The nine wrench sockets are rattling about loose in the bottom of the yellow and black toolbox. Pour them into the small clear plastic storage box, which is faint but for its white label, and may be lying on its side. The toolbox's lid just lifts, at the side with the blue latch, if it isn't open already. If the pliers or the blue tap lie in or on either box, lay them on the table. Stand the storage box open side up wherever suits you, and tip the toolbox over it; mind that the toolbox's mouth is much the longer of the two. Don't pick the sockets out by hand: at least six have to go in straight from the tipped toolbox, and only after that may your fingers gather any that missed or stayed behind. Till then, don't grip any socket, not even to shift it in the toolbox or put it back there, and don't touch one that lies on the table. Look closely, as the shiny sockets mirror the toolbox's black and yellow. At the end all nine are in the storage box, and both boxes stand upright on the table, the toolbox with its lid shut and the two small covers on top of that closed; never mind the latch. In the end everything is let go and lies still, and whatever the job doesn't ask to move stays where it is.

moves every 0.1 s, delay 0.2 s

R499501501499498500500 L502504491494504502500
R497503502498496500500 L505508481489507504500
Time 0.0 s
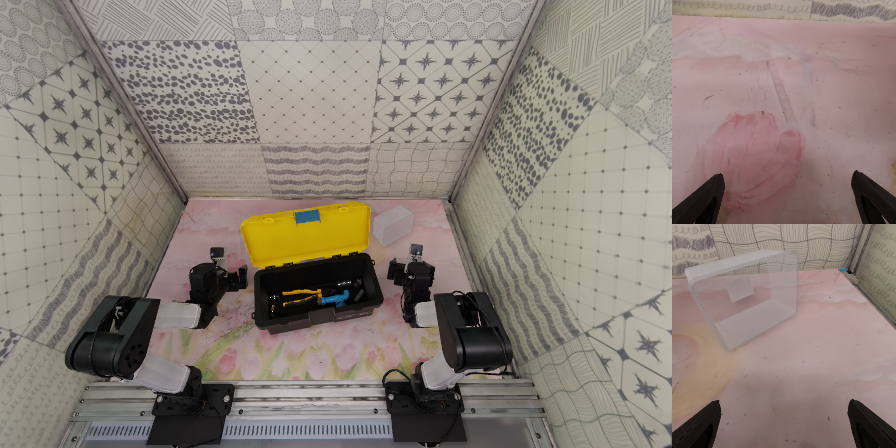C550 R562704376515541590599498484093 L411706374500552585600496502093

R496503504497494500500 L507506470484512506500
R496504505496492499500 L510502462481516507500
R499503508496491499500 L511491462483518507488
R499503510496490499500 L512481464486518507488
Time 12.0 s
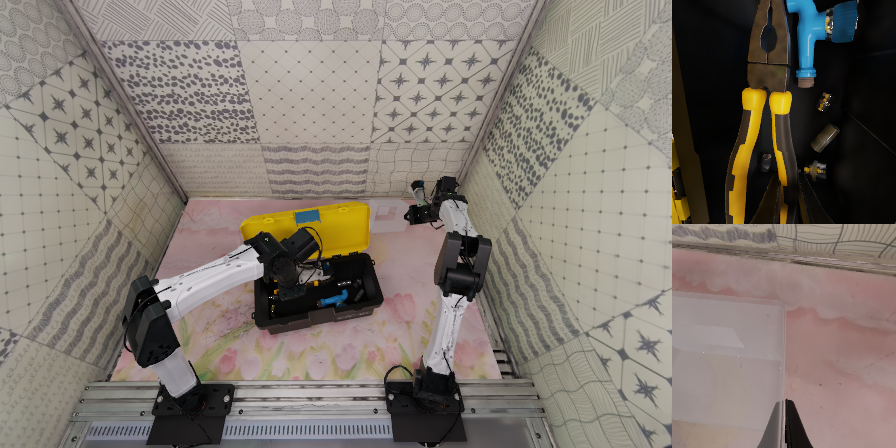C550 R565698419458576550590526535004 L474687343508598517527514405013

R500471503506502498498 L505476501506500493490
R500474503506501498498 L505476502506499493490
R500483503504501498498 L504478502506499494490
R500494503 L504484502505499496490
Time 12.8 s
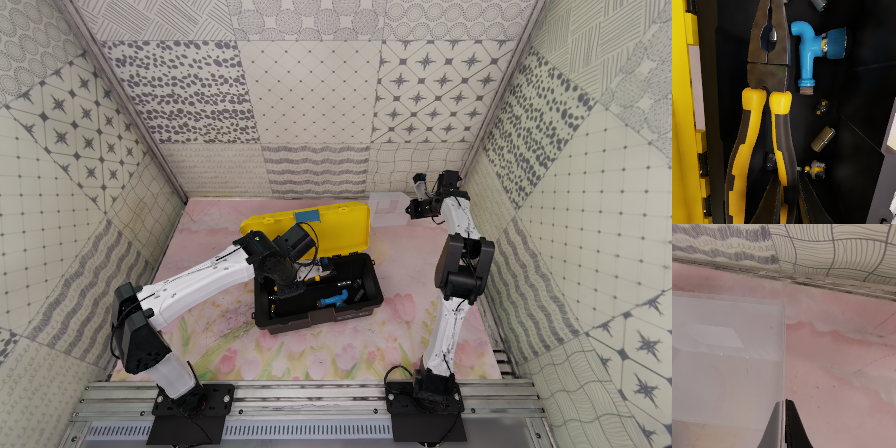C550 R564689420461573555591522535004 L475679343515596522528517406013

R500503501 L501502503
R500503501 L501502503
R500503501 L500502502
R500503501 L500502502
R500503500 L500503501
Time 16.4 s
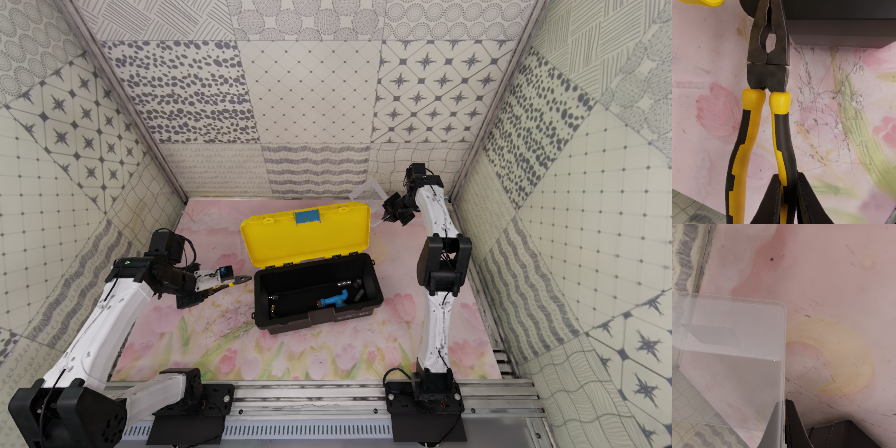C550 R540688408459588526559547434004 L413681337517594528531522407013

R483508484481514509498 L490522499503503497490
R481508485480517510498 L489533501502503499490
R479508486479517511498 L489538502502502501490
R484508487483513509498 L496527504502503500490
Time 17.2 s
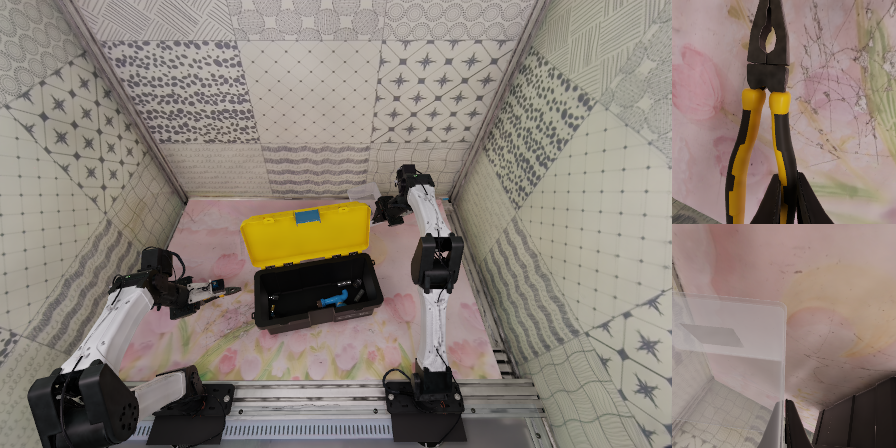C550 R530688405451586516531535411004 L403697337512595529530524408013

R483516489482513509498 L504532497498502499490
R481526491483513508498 L505533495498502498490
R481533493485511507498 L506530493497502498490
R485531494488507505498 L506519495498502497490
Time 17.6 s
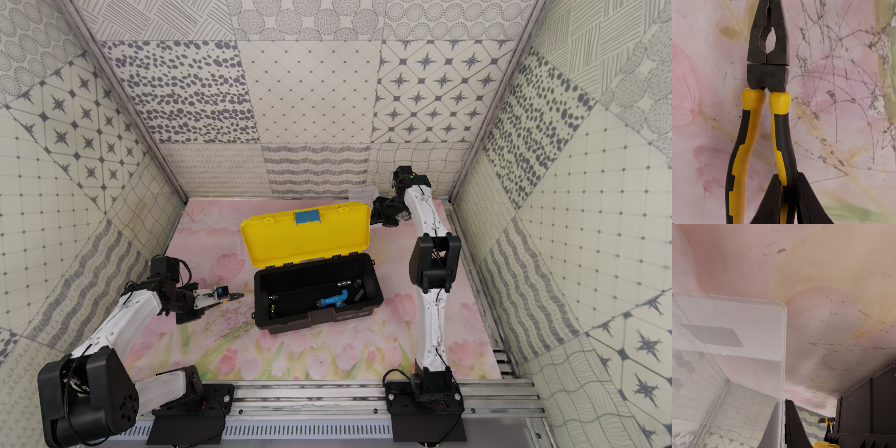C550 R526689404447584514517526405004 L402708337511596527529523407013

R491527495492504504498 L506514496499502497490
R496524495495502502498 L506513495499501497490
R498525492494501501498 L507515492498502497490
R499520492495500501498 L507514491497502497490
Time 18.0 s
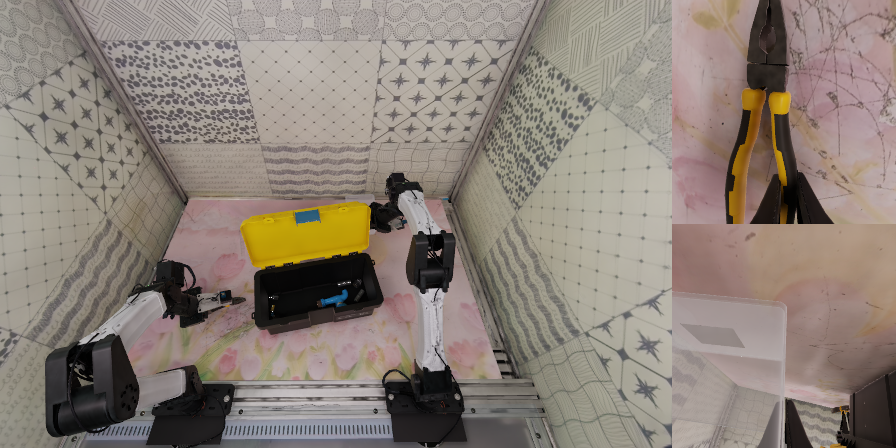C550 R522695404444582511509519402004 L402713337510596526529522407013

R499516492496500501498 L507512490497501497490
R499517489494500501498 L507511489496501496490
R499518487493500500498 L508511488496501496490
R499515487493499500498 L508511487495501496490
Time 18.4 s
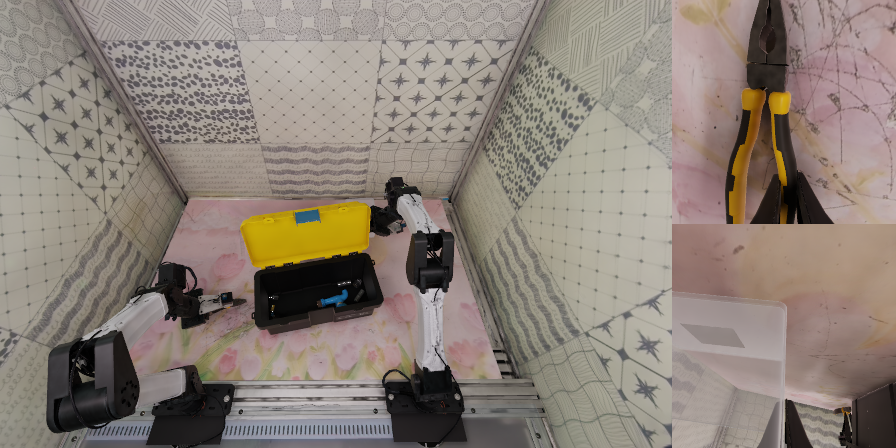C550 R521700404444582511508518402003 L402715337510596526529522407013

R499516487493499500498 L509511487495502496490
R499515487493499500498 L508510487495501496490
R499515487493499500498 L508508488496501496490
R499514487494499500498 L507507489496501496490
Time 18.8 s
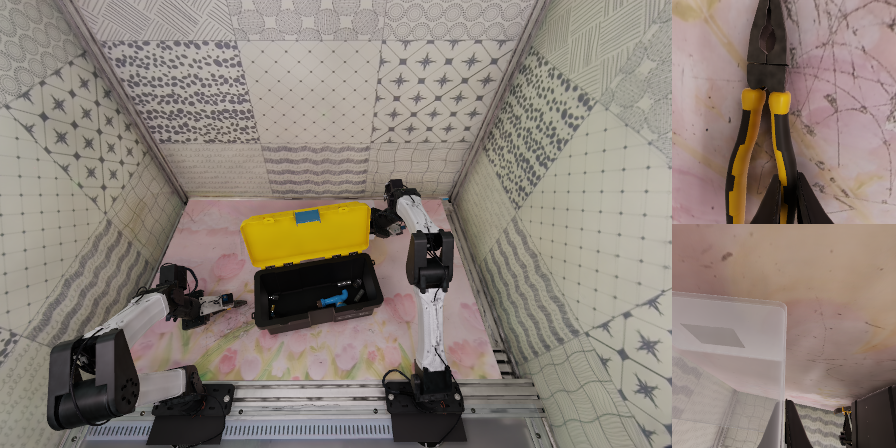C550 R521702404444582510507517402003 L402717336510596525529521407013

R499514487494499500498 L507507489496501496490
R499511489495499500498 L508506489497501496490
R499505494497499501498 L508506489497502496490
R500501497 L508506489497501496490
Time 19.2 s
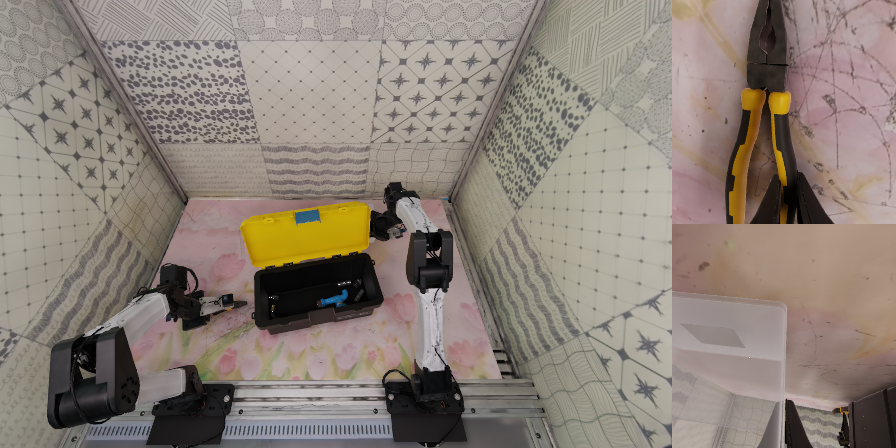C550 R522704402444583507507514401003 L402717336510596524529521407013

R500501497 L506505489496501497490
R501500498 L505504489496501498490
L503503491496501499490
L503503491496501499490
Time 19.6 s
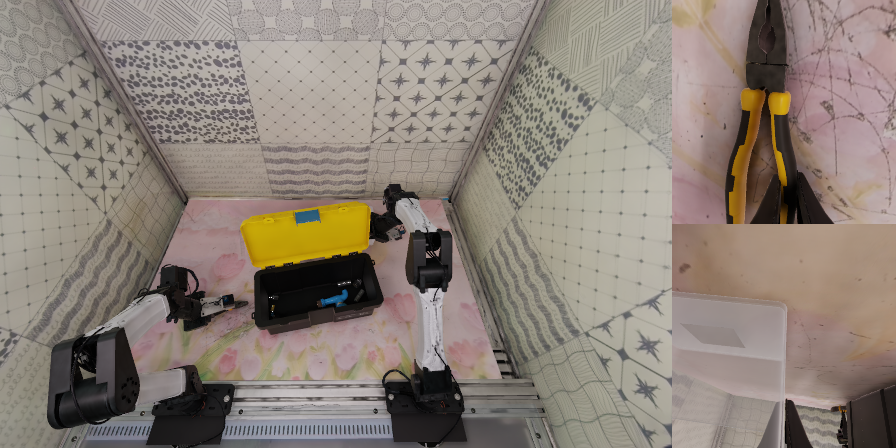C550 R521706401444582505508511401003 L403718336512596525529521407013

L503503491496500499490
R501499501 L503503492496500499490
R501499502 L502503492496500499490
R501499502 L502503492497500499490
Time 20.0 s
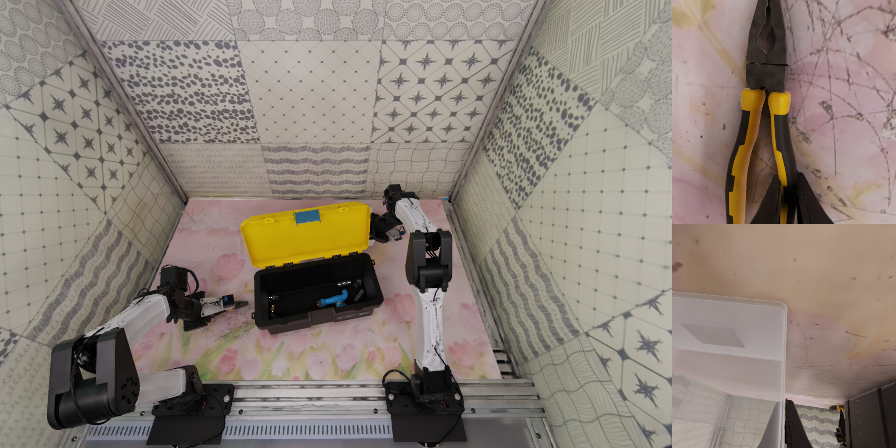C550 R521706400443582504508511401003 L403718336512596525529521407013

R501499502 L502503493497500499490
R500499502 L502503493497500499490
R500499501 L502503494497500499490
R500498501 L502503494497500499490
L501503495
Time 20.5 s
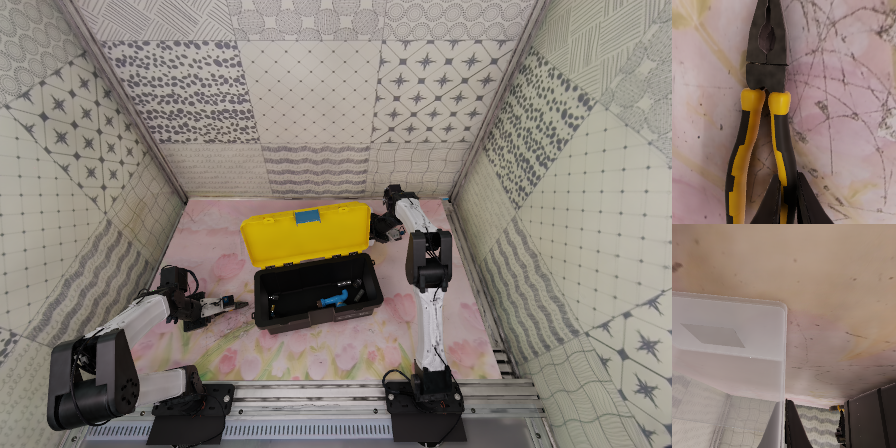C550 R521706400443582504508511401003 L403718335513596525528521406013

L501503495
L501503495
L502503495
L501503495
L501503495
L501503495
L501503495
R500499501500500500536 L501503495497500499520
R500499501501500500536 L501503495497500499520
R500500500500500500524 L501502496498500499517
R500503498 L499499502
R500503498 L499499502
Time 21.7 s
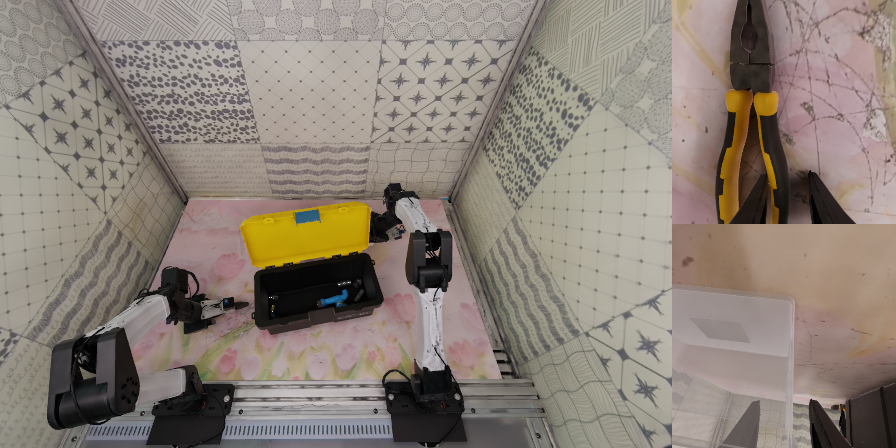C550 R521705401443582505508512401037 L404719333514597522528517406031

R500503498 L500500502
R501503498 L500499503
R504495492497500499500 L500495497499500500500
R506488486494500499500 L501491491496500499500
R511473484494498498500 L500480489496500499500
R515459485497497498500 L498469492497500500500
R522456490504491495500 L497459504502498501500
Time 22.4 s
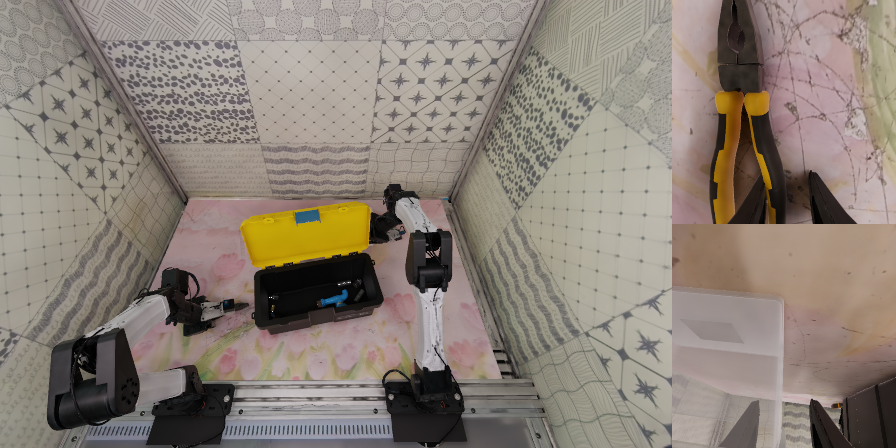C550 R521705400443582503509510401038 L405719331515597518528513405031

R527464489508486492500 L497455515507496503500
R527472488511483489505 L503453520507494503500
R525479489513481487505 L510451522506491504500
R519485490510485490500 L507461523507492504500
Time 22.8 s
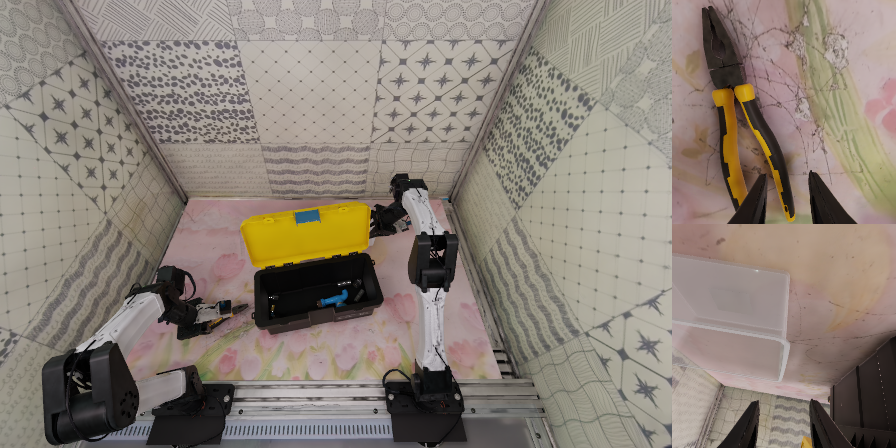C550 R526693398445584502518514403039 L407710324518598507529502404031

R518481492511485490505 L510463524508492504500
R519476494513484490505 L514463525508493504500
R519475495513486490500 L514463529510495505500
R519475495514485490500 L518462532511494504500
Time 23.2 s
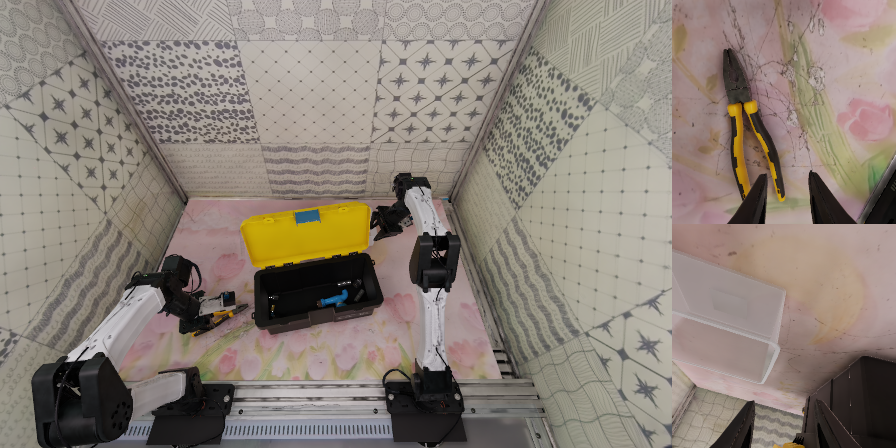C550 R530693396451587500532518407044 L411702324518598504532498405031

R520476494514484490500 L521464531510493503500
R518479494512486490500 L520468530510494503500
R519483492511486490507 L524467532511494502500
R519485491510485489507 L527467532511493501500
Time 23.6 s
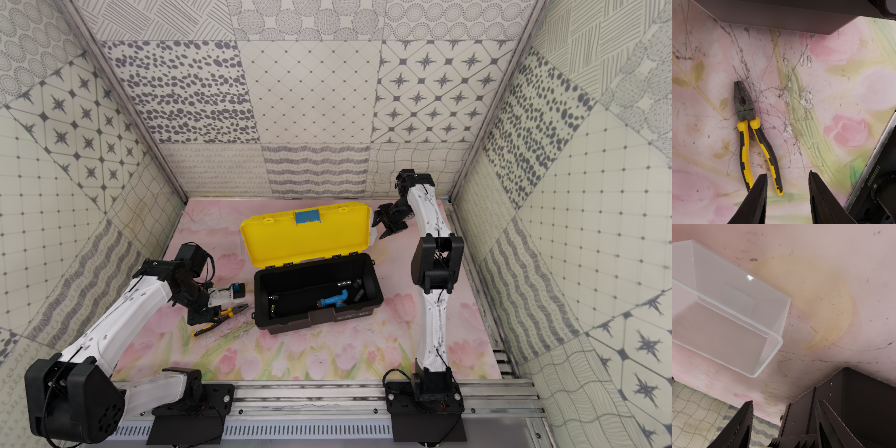C550 R534689395458591503549526417046 L420693326516599502531497405031

R518486492509486490500 L526469532511494500500
R519485494510485490500 L530470534512494499505
R520485493511484489500 L533471535512494499505
R518485493510486490500 L534473535513495499500
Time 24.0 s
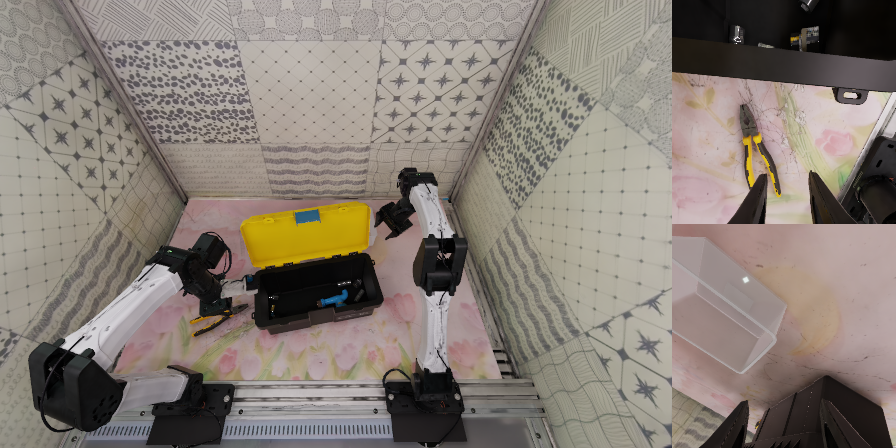C550 R537688393464593504562528427053 L429687328515599500532496405032

R519484494511485489508 L538476535513494498500
R519483497512484489508 L541479535513494497500
R518485498511485490500 L539480534513494497500
R519484498511485490500 L542485536514495496500
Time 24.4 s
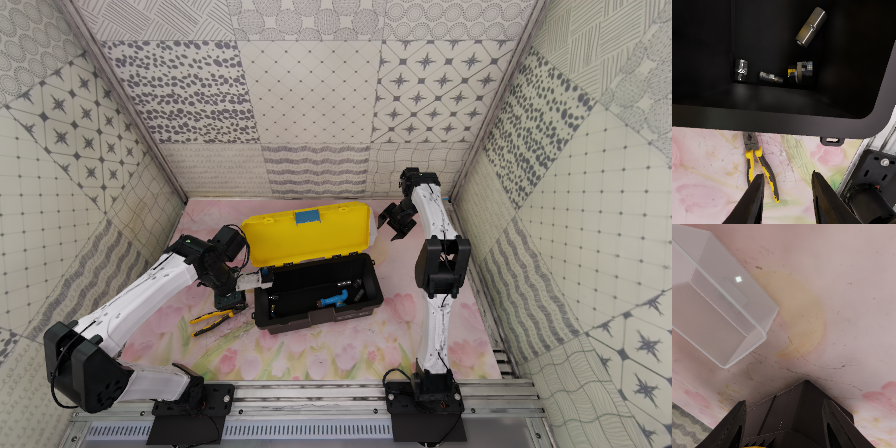C550 R540687391469595505573527437056 L437683331513599499532495405036

R519485498512484489500 L544488537515495495500
R518485498511485490500 L544489538515495494500
R519483499512484489507 L548493539515495493500
R519482500512483489507 L552495540516495492500
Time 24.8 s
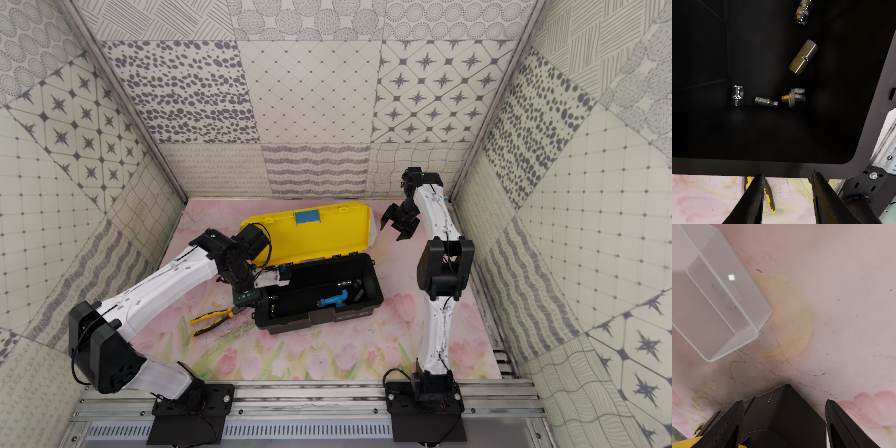C550 R544687390474596507584526452060 L448683332511599497532494405036

R518484499511485490500 L548495539516496492500
R519484499511485489500 L550498538516496492500
R520484499512484489500 L552499539516496491500
R518484500511486490500 L549497538516496491500
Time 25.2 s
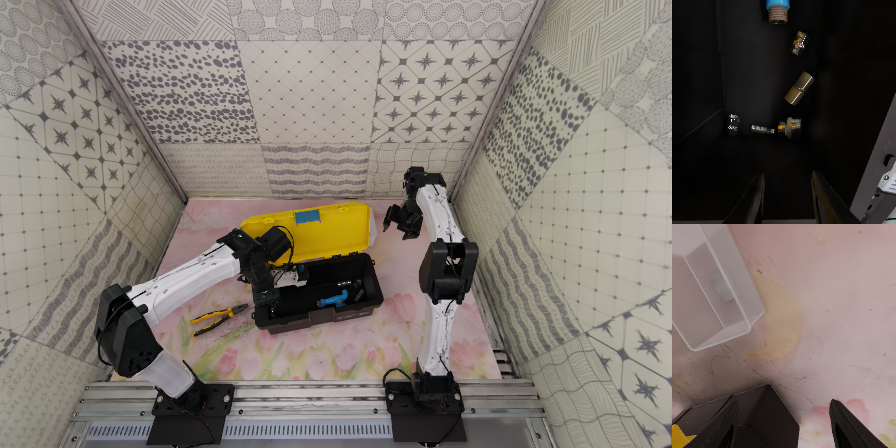C550 R548685389480598510593522469066 L459688334509599496532493406036

R518483501512484489500 L552500537515496491500
R519482502512483488500 L554501537515496491500
R517483501511485489500 L550499536515496490500
R518483501511485489500 L552501535515497490500
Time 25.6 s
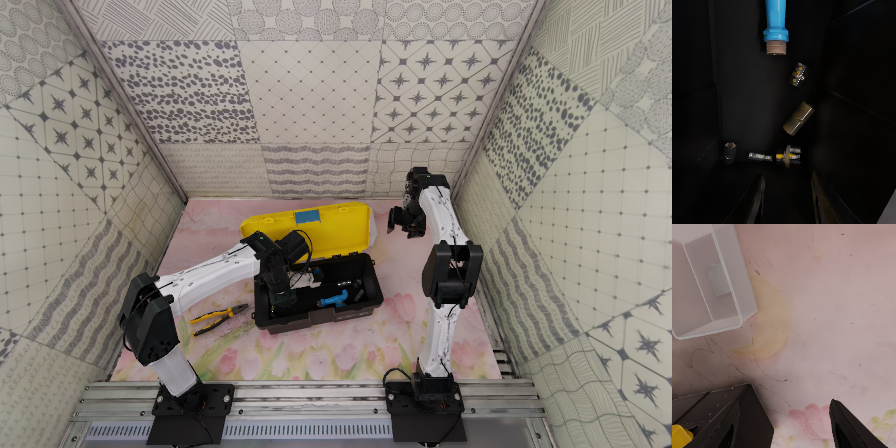C550 R552684388485598514598517486066 L468693336508600496533493406036

R518483501511485490500 L550500535514497490500
R517483501511486490500 L551499535514497490500
R516483501510488491500 L549499533514497490500
R514484501509490492500 L544496531513497490500
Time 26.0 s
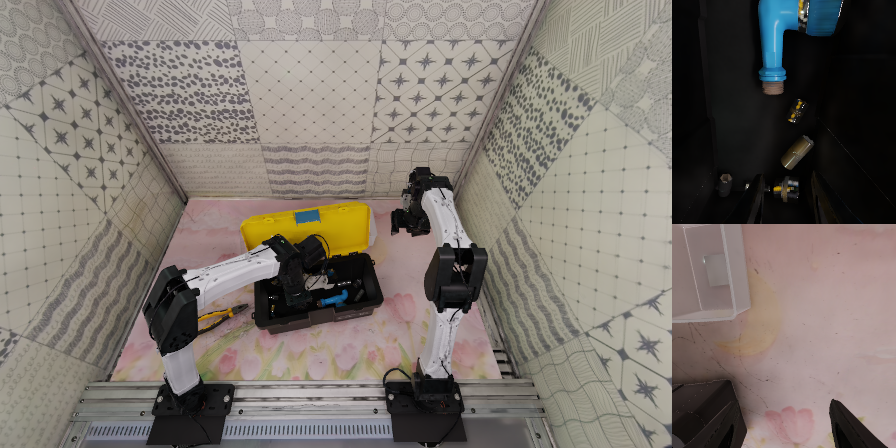C550 R554683388490598517599511500066 L476699338507600496533493406036

R513485501509492493500 L540493531513498490500
R512486500508494494500 L538491531513498490500
R511486500507495495500 L535490529513498490500
R510485502507496495500 L534490528513498490500
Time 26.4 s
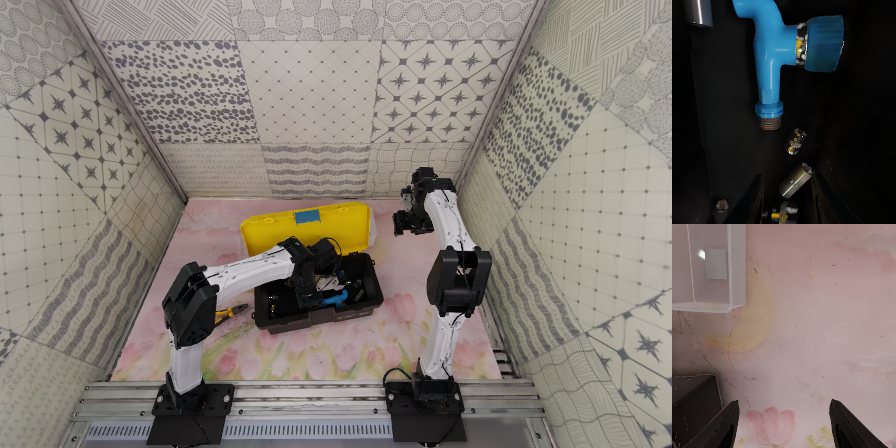C550 R557682387493597521599505514066 L484703339507600495533493406036

R510486500506498496500 L533490527513499490500
R509487499506499496500 L533490528513499490500
R509487497505500497500 L534489528513499489500
R509487498505500497500 L532488528513498489500
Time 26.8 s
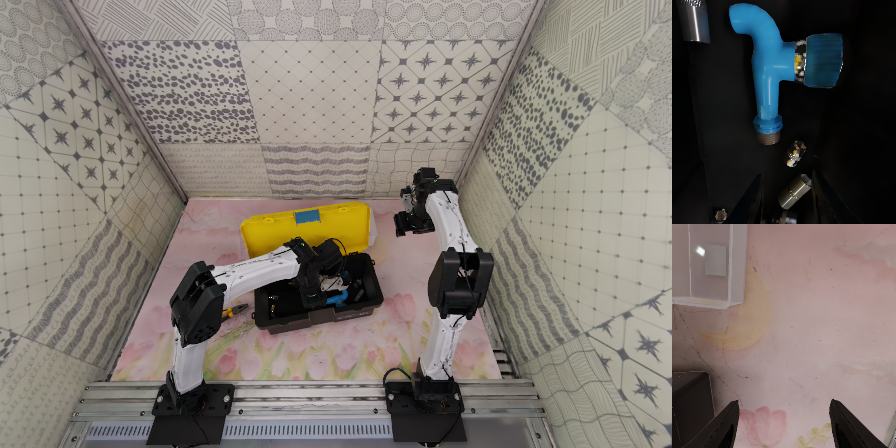C550 R558681387494597523598502518066 L486705340507600495532493406036

R508487500505501497500 L529487528513498489500
R507488500505501497500 L528486527513498490500
R507488501505501498500 L527486527513498490500
R506488501505501498500 L527486527513498490500
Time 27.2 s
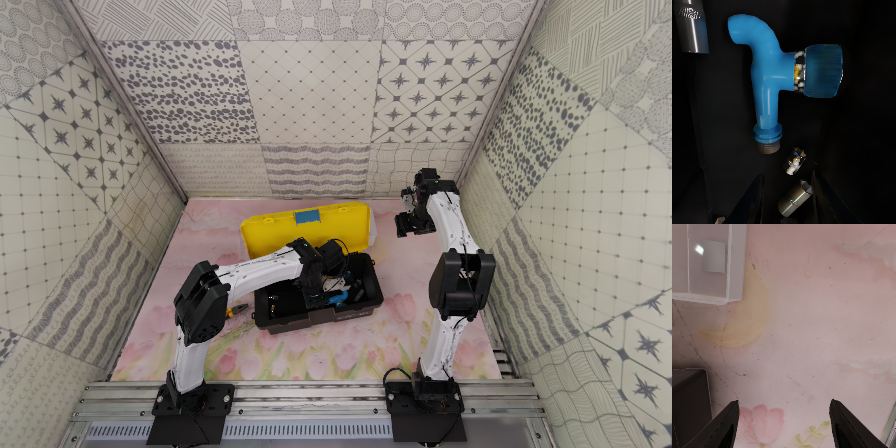C550 R559681386494597523598501520066 L488705340507600495532493406036

R506487501505501498500 L526486526513499490500
R505488501504501498500 L524488524512499491500
R504493501503501499500 L518492518509499492500
R502498501 L513495513506499494500
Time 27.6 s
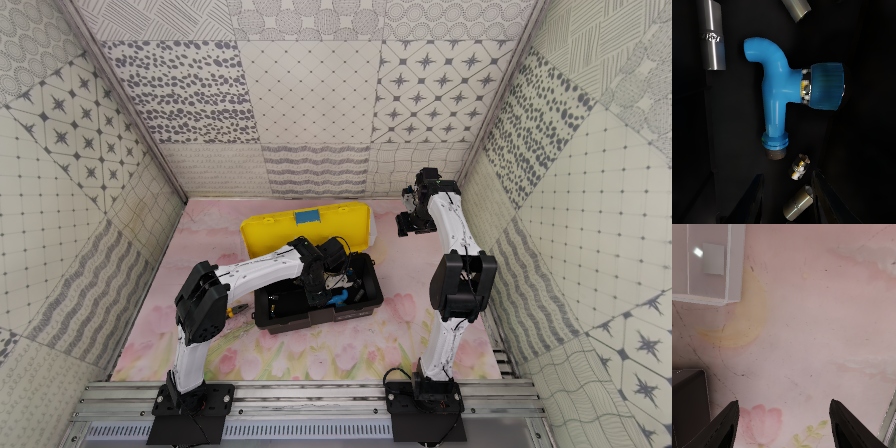C550 R560679386495597525598500519066 L491704343510599500533497405036

L508498508504499496500
L505498505502500498500
L502499502
hold
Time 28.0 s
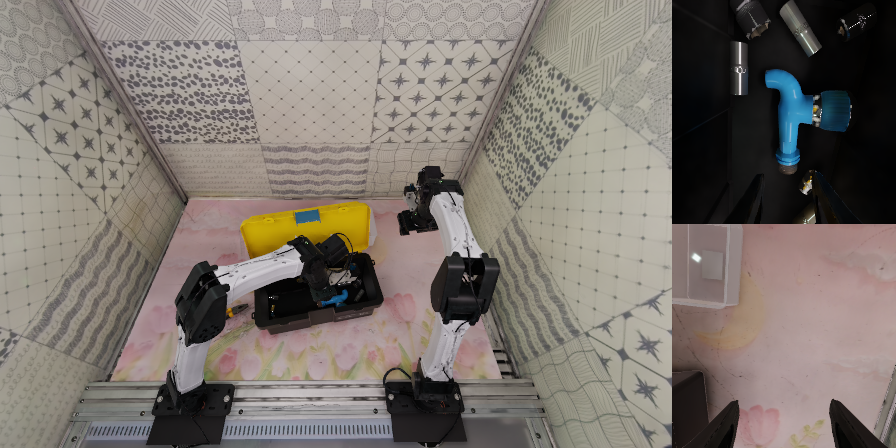C550 R561678387496596528598499519066 L494702346515599506533501406036

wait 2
L503504501500500499500
L506509504501500497500
L508519504502500497500
L507527502
L503527499
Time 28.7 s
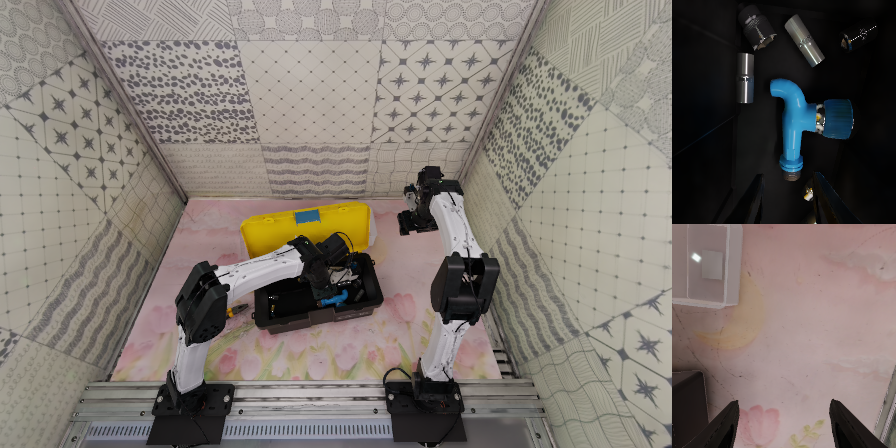C550 R561678387496596527598499519066 L496702348517598509533502406036

L501526498
L500521497
L499519496
L499518496498500501500
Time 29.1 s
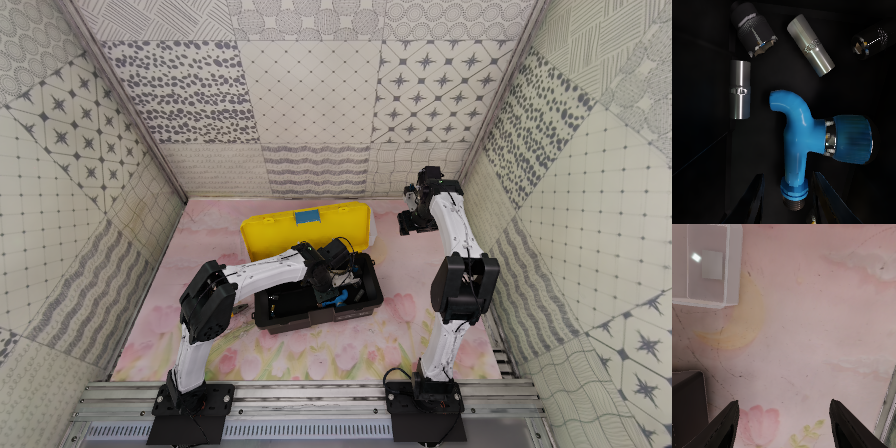C550 R561678387496596527598499519066 L497709349518598509533503406036

L498515496
L497515495498500502500
L496514493498500502500
L494515492497500503500
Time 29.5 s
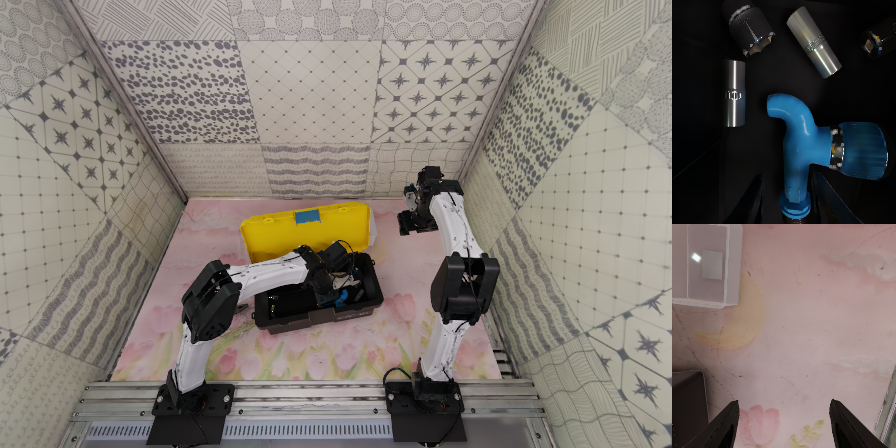C550 R561678387496596527598499519066 L498712349519598509533503406036

L494516492497500503500
L494514493497500503500
L494512493497500503500
L495509494498500502500
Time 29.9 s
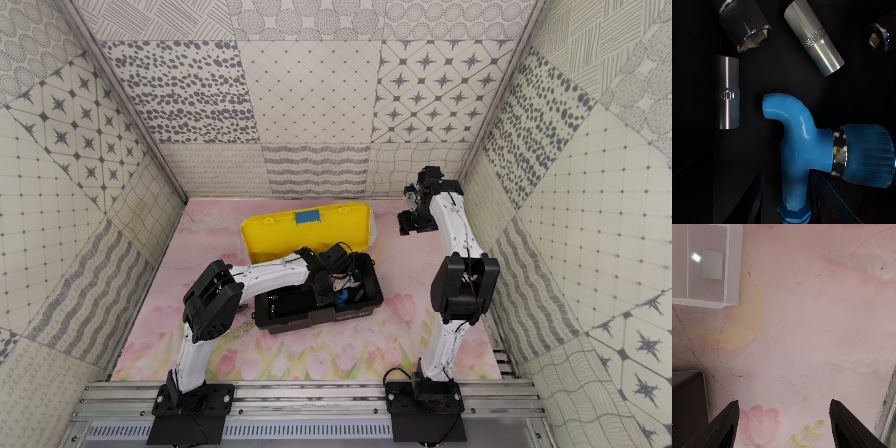C550 R561678387496596527598499519066 L497714348518598509533502406036

L495508494
L495508494
L495507494
L496506495
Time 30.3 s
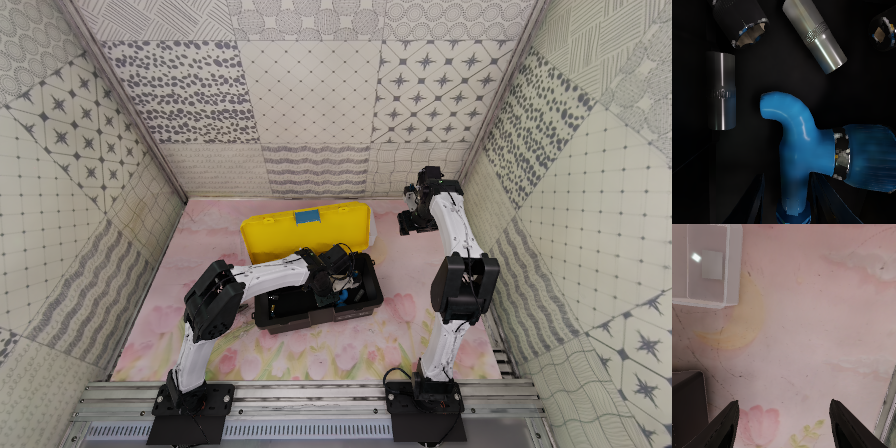C550 R561678387496596527598499519066 L497715348517598508533502406036

L499503497
hold
hold
hold
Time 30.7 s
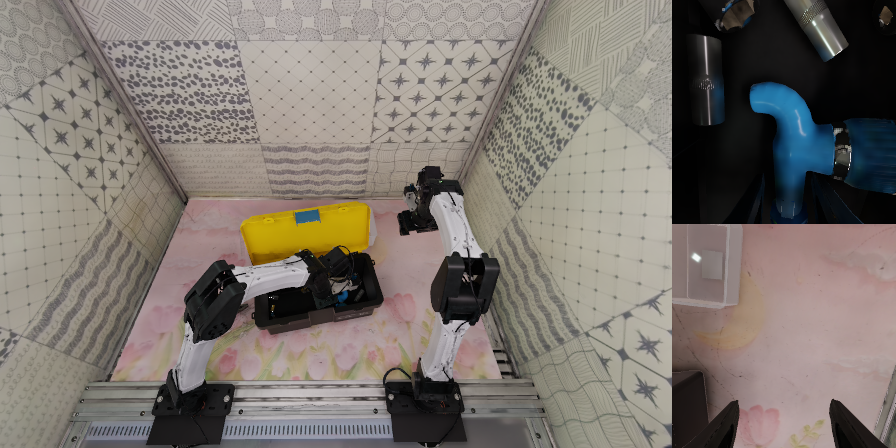C550 R561678387496596527598499519066 L496717347516598507533501406036

hold
L500500500499500500464
L500500500499500500464
L500500500500500500483
L500500500500500500482
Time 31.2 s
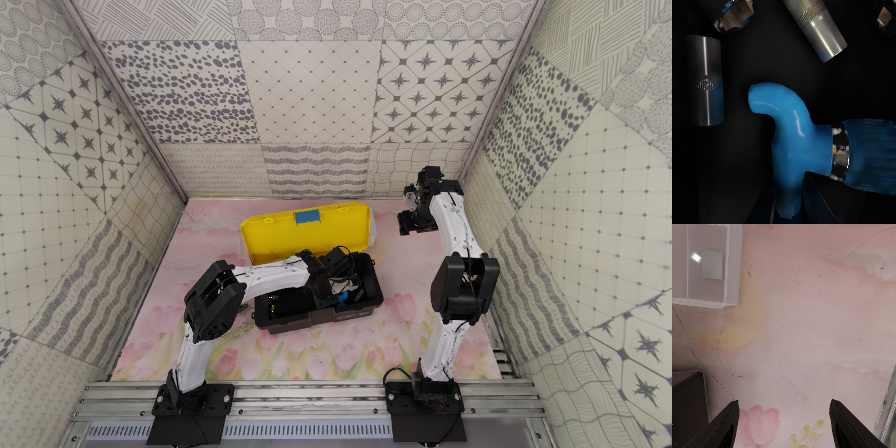C550 R561678387496596527598499519066 L496717347516598507533501406018

L500500500499500500482
L495493497498500502490
L491485494497500504490
L489471493496500505490
L490457494496500504490
L494461497
L494456497
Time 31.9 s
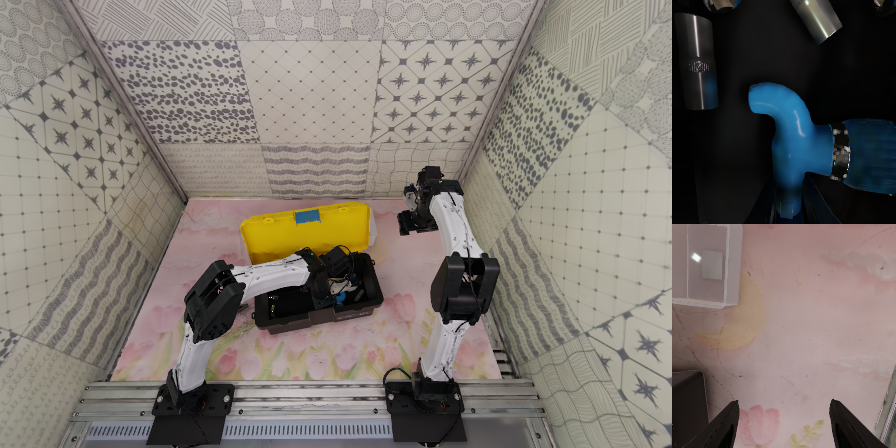C550 R561678387496596527598499519066 L494714345512599504533500406018

L492451497
L494455498
L495449499
L493445497
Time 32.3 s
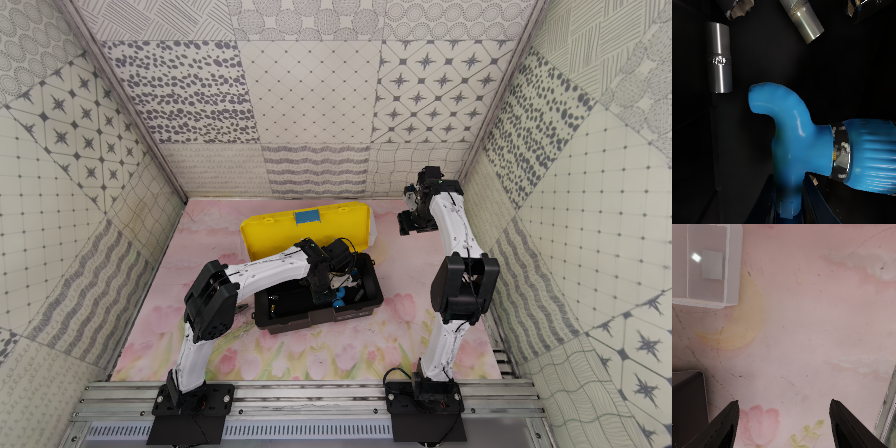C550 R561678387496596527598499519066 L494706345509600502533499406018

L493450497
R499500496500497499500 L497447500502501497490
R498499493500493498500 L499446502503501496490
R498498493501493498500 L499451502503501496490
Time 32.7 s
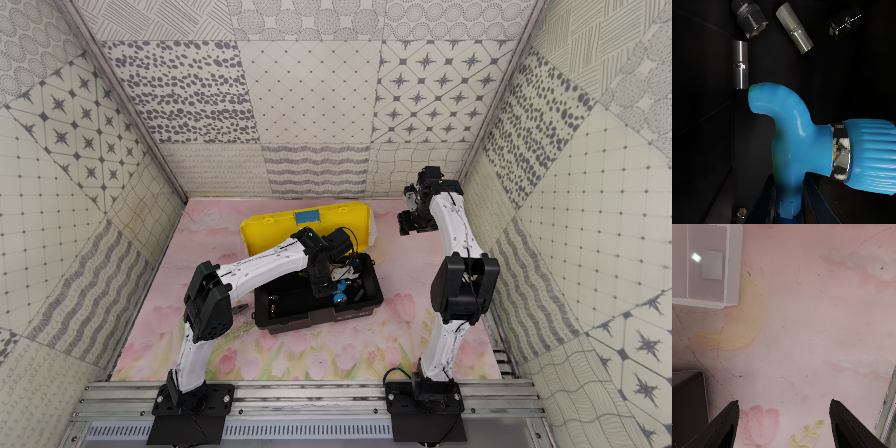C550 R561678386496596527598499519066 L494696346510600502533499406018

R494492482502487496500 L492458502503502495490
R491487471503481495500 L481467499502503496490
R488483463504478495500 L467468500503503494490
R485481464505477495500 L457464502505503491490
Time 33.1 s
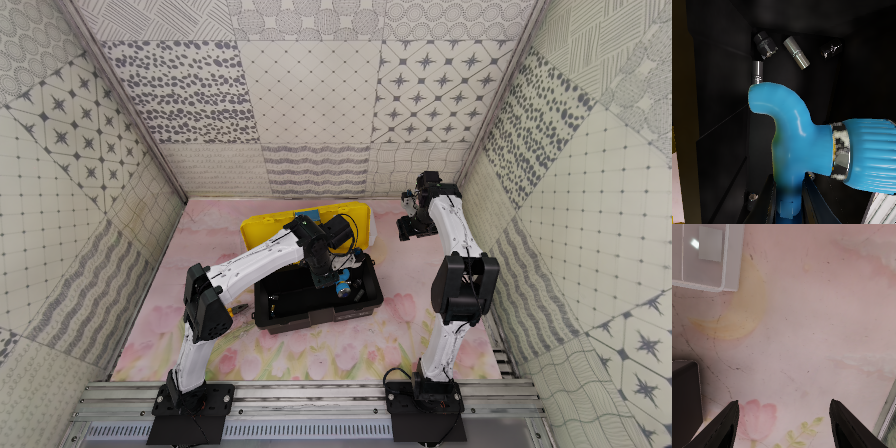C550 R561681382496597523597498526066 L496684347514599505533501405018

R486484471505479495500 L458463502507503490490
R487489474503481495500 L462467502508504489490
R488492474502482495500 L464476500508504489490
R487493472501483495500 L461484498507504491490
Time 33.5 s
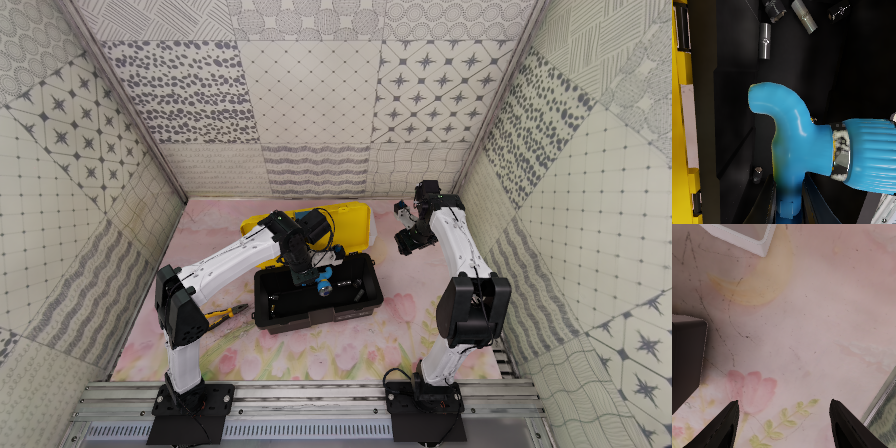C550 R557678371495597523589494544066 L482679347516599505533500406018

R490492479501487496500 L472484500506503492490
R489491480501487496500 L473483501507504492490
R488493478500487495500 L471485499507504491490
R486495472499486494500 L461488496507503492490
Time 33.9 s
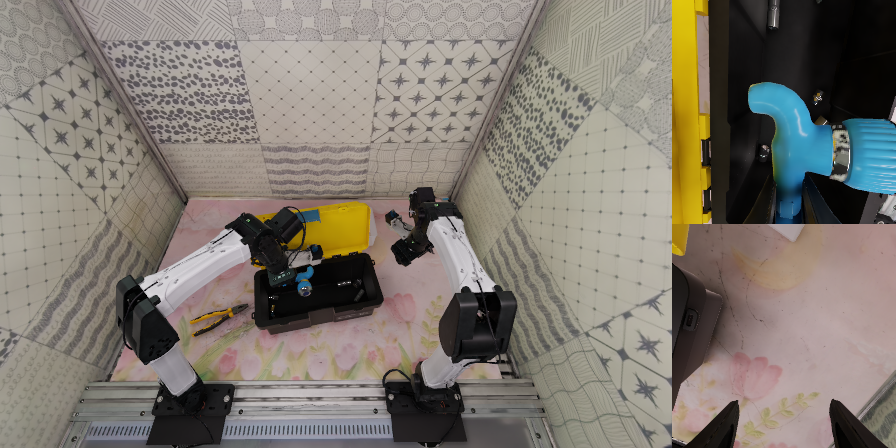C550 R554677364496597523581490557066 L470678346519598507533501405018

R489494477499488496500 L470485497507503492490
R489493479499488495500 L472485498508504492490
R488495479498488495500 L471489498508504492490
R483496476498486494500 L462494496507503492490
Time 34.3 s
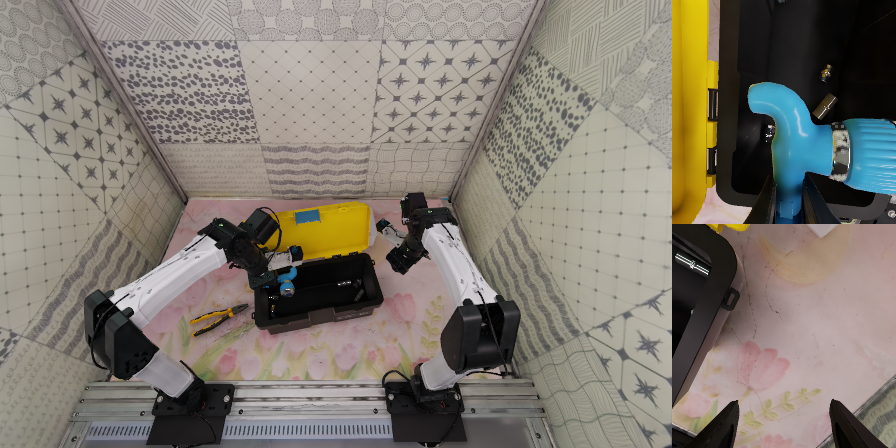C550 R550677358497598521573488567066 L458678344522597509533502406018

R487496479498489495500 L471491498507503493490
R488495480498489495500 L473490499508504493490
R488495480498488495500 L472493500508504493490
R484496477498486494500 L464497498508502493490
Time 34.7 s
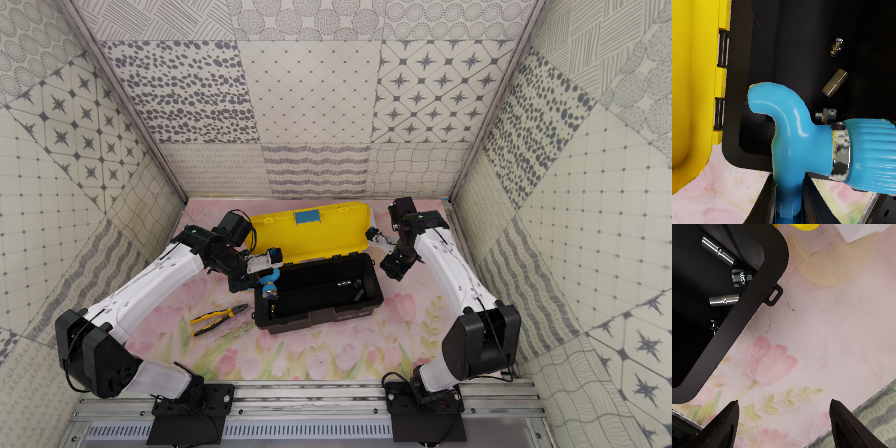C550 R545677354499598519564486576066 L446678343525596512535502406018

R488496480498489495500 L472494499508502494490
R489496481498490495500 L475495501509502495490
R489496482498490494500 L473498505509501496490
R485497480498487494500 L466503506508499496490
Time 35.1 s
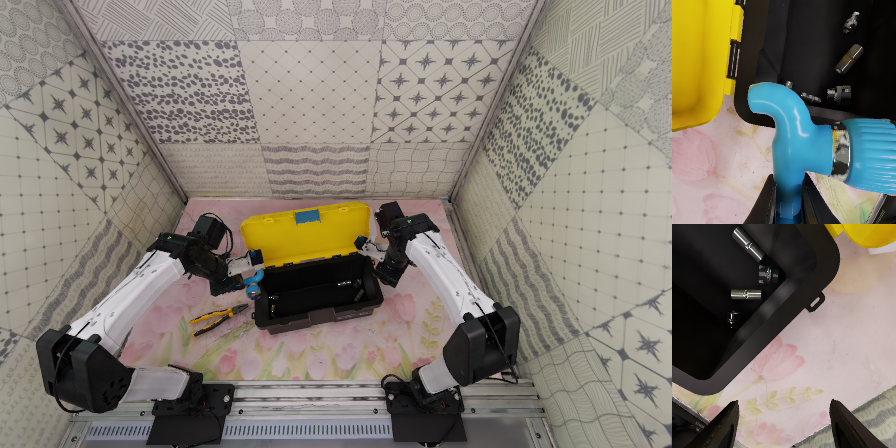C550 R540676350501598518554485583066 L435680343527595514538503407018

R488496482498489495500 L471500506508499497490
R490497482498489495500 L475502510508498498490
R489497482497489494500 L475504514508497498490
R485497480497487493500 L471508518507494498490
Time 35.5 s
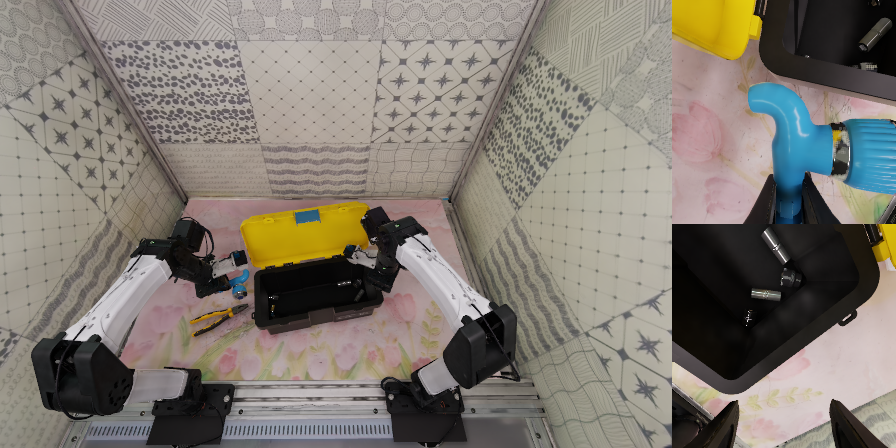C550 R534676346504599516543484589066 L423684344527595518543505410018

R489497483497489494500 L475507516506494499490
R489498485497489494500 L479512520503495500490
R488498486497489493500 L481515523501495502490
R483499485497486492500 L476520528500493504490
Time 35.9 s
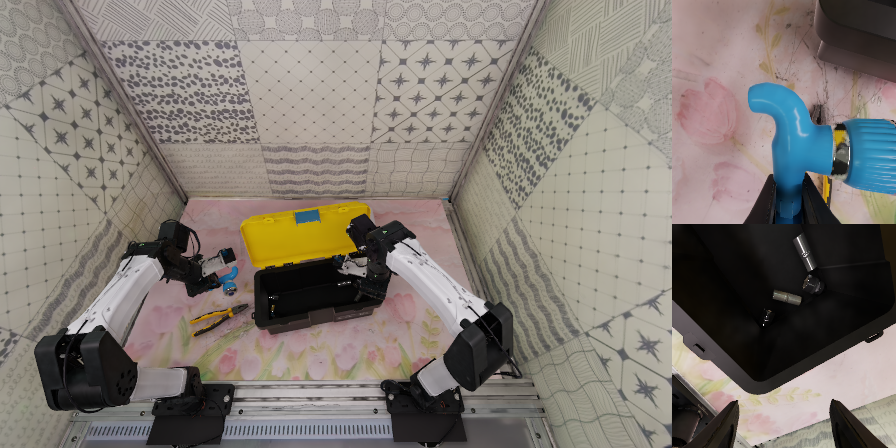C550 R529676341507599515532484594066 L414687348525594522550507414018

R486498488498489494500 L478513525501494505490
R487498489498489494500 L481510531502492506490
R487498489498488493500 L484510537501491507490
R482498487497485492500 L485515542500488508490
